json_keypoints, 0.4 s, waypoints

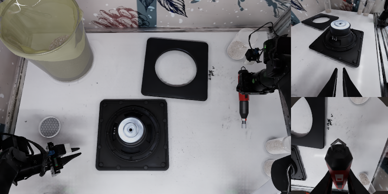R 408 -333 145, 14 7 -99, 3 -100 -7, 32. L 191 251 96, 31 -80 -52, -93 -38 2, 14. Camera 147 2 848, 31 1 -95, 0 -100 -1
{"right": {"points": [391.0, -342.2, 263.2, 407.2, -307.3, 146.6, 408.8, -359.0, 142.9]}, "left": {"points": [153.2, 347.0, 157.7, 175.1, 244.9, 96.2, 206.8, 257.8, 95.6]}}

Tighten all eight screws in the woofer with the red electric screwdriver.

{"right": {"points": [348.3, -274.6, 295.7, 410.9, -225.1, 205.5, 418.2, -243.5, 202.7]}, "left": {"points": [153.1, 347.0, 157.7, 175.2, 244.9, 96.2, 206.4, 257.6, 95.6]}}
